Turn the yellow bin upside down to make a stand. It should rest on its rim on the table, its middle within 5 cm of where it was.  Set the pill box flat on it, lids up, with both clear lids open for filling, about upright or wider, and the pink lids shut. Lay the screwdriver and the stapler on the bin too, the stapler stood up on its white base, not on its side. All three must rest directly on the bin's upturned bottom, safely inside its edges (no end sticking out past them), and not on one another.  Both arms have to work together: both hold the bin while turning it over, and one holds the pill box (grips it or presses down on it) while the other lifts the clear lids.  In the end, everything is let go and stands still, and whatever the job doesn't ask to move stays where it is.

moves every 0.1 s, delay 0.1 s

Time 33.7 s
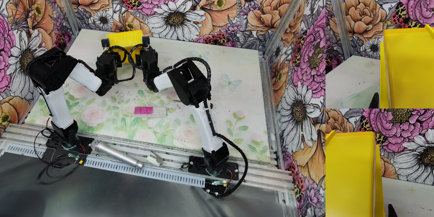C556 R478671458483502599599502517012 L437669450484503599599501516010

R510511503497505497500 L508506499498505499500
R509510503497504497500 L507506499498504500500
R509509503498504497500 L507506499498504500500
R508508502498503497500 L506506499498503501500
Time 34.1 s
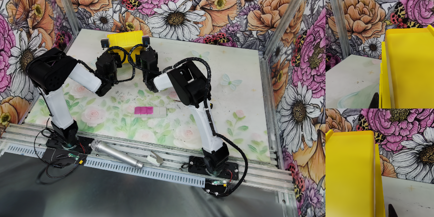C556 R479672458484503599599502516012 L438669450485503599599500515010

R508508502498503497500 L506506499498503501500
R507507502498503497500 L506505499498503501500
R507506502499503497500 L505505499498503501500
R506506502499503497500 L505506499498503501500
R506506502499502498500 L505506499498502501500
R506505502499502498500 L505505499
R506505502499502498500 L504505499
R505505502499502498500 L504505499
R505505502499502498500 L504505500
R505505502499502498500 L504505499
R505505502499502498500 L504505499
R505505502 L504505500
R505505502 L504505500
R504505502 L504505500
R504505502 L504505499
R504505502 L504505500
R504505502 L504505500
R505503497500500494525 L501504495498503505527
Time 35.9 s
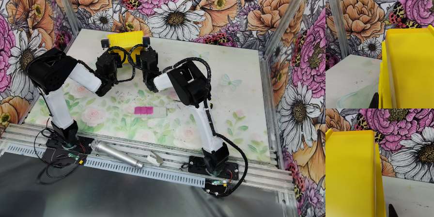C556 R479672458485504599599502515013 L438669450486503599599499514010

R506501491500498490525 L498503491498504509527
R498492486503491489528 L493494489500503515529
R481471482508482491514 L487474493506500516514
R475453483513477492521 L485461496510499517521
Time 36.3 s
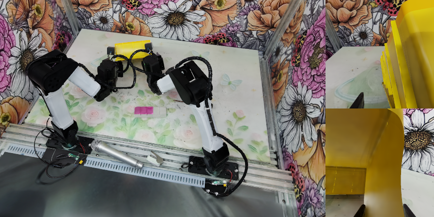C556 R490684456497516599597478507046 L442679444497514599599515501046

R471446483514474491514 L486459497511499519514
R468444484515472492521 L487460498510499521521
R462440483517471492514 L487461498510499523514
R459441486516473500521 L487464501510497516521
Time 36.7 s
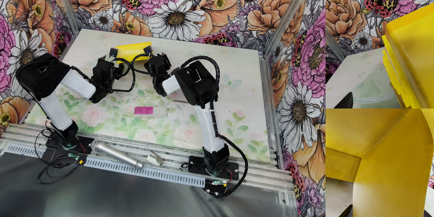C556 R495684453494520598588454514073 L441676441501513599593536494073

R451442488516474508514 L489468504510496508515
R447443489515475514508 L490472507509495502508
R448445489514477517500 L490473507509495499500
R449445489514478519500 L491472507509495497500
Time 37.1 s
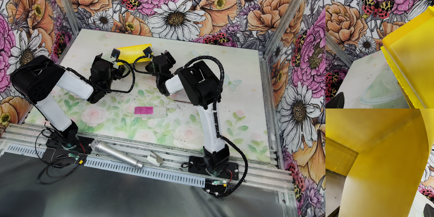C556 R497683453492520598580443518091 L440674439502513599588548492091

R449444489514478520500 L491472508510495496500
R455443488515476512500 L491469505509497503500
R460447486515475503500 L494469501508501511500
R470457487515476494500 L497470497507504517500
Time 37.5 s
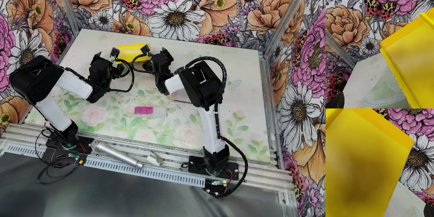C556 R492676451484515598580444522091 L439672440500510599586551495091

R478470488514478487500 L499477495506506521500
R480488482511480489500 L502497489503505519500
R482500477510483493500 L504514482501504515500
R484509472509485499500 L505527476500503509500
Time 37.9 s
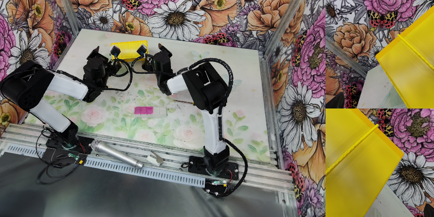C556 R490672447475513596568432527091 L438666438503506600575566494091

R484512471509487503500 L505528475502501503500
R484512473508488506500 L503529478502499499500
R481513475507488507500 L501525481502497497500
R480517481500490506500 L499523485496496495500
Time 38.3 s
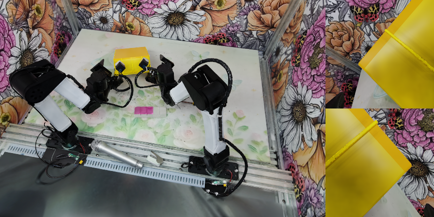C556 R492681440473516595563428530091 L441678430507511599568572487091

R481523484493491503500 L499522488490496494500
R482525486489491503500 L498527490486496494500
R482532485484491502500 L498534490482496496500
R483534485483492502500 L500537490481496498500
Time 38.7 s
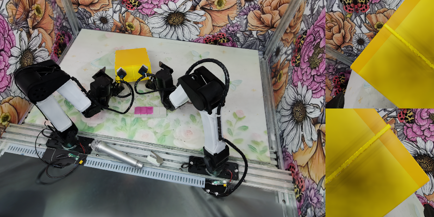C556 R492690435473524593559428536091 L441687425507521598568570480091

R482533486483492502500 L501536492482497498500
R481526488482492503500 L502528494483497498500
R481520490480493503500 L503523496482497497500
R479510491480493503500 L504515496485498497500
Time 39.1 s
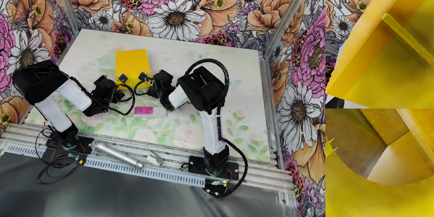C556 R493702431477543587554431548091 L441699422504540592567567468091

R478506488479493503500 L505509495489498496500
R480506483483493505500 L503506490493498497500
R480505481488493507500 L503504487496498497500
R480504480493492509500 L504501485498499498500
